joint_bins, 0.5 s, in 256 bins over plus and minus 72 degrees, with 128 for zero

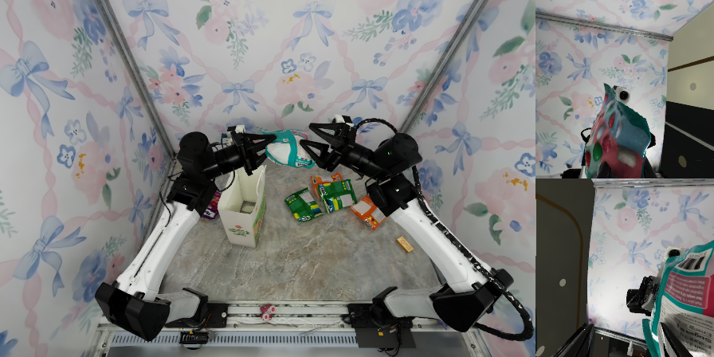R joints 29 78 86 13 -41 102, 294 -25 532, 32 91 26, 11 24 -96, 55. L joints -20 74 82 4 45 -107, 311 64 499, 41 -90 14, 9 19 98, 22. Camera -116 78 887, 62 -1 -78, 0 -100 1

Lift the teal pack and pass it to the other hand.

120 126 143 111 120 131 169 128 128 128 128 129 128 50
